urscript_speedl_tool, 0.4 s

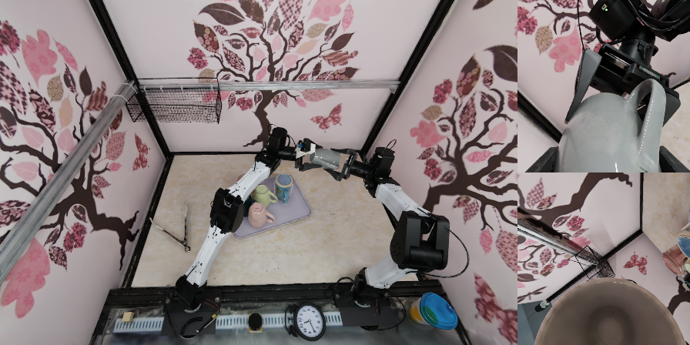R 291 610 583, -80 15 59, -24 81 -53, 80. L 241 592 582, 99 5 -10, -11 48 -87, 73. Camera 877, 0 76 64, 100 0 0

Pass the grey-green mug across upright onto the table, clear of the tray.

speedl(in_tool([0.002, 0.002, 0.002, 0.01, 0.01, 0.01]), a=5) # right
rq_move(88) # right
speedl(in_tool([0.001, -0.005, -0.003, 0.02, 0.00, 0.00]), a=5) # left
rq_move(1) # left
